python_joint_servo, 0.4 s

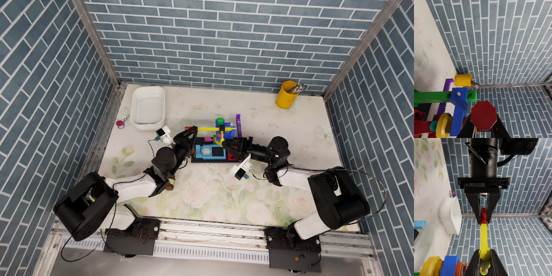R joints 25 93 32 64 -55 -90, 283 -23 211, 18 98 3, -4 -2 100, 12. L joints -38 78 22 57 -14 -88, 330 100 215, 91 -41 1, -2 -2 100, 18. Camera -107 35 911, 51 2 -86, 7 -100 2
right.servo_j([0.440, 1.627, 0.560, 1.112, -0.956, -1.567])
right.gripper.move(0.012)
left.servo_j([-0.663, 1.359, 0.377, 0.998, -0.236, -1.534])
left.gripper.move(0.018)

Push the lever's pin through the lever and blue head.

right.servo_j([0.433, 1.635, 0.569, 1.106, -0.968, -1.559])
right.gripper.move(0.000)
left.gripper.move(0.003)
